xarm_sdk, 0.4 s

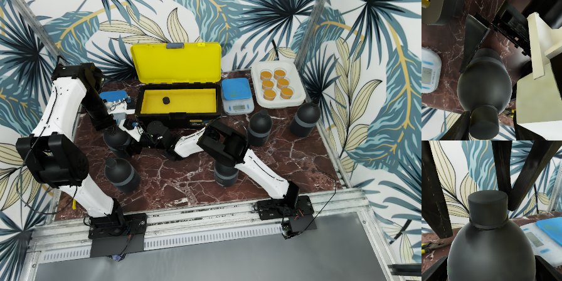R 310 292 123, 26 96 -2, 97 -26 -1, 89. L 308 301 194, -1 0 -100, -93 -37 2, 47. Camera -181 -28 852, 51 -4 -86, -10 -99 -2
right.set_servo_cartesian([310.5, 291.7, 122.9, -160.1, -88.7, 54.9])
right.set_gripper_position(843)
left.set_servo_cartesian([307.9, 300.6, 193.9, 179.1, 0.1, -68.5])
left.set_gripper_position(440)

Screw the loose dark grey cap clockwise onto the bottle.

right.set_servo_cartesian([308.2, 274.0, 152.0, 6.3, -89.6, -112.0])
right.set_gripper_position(850)
left.set_servo_cartesian([313.9, 304.1, 193.9, 180.2, 0.2, -66.9])
left.set_gripper_position(438)
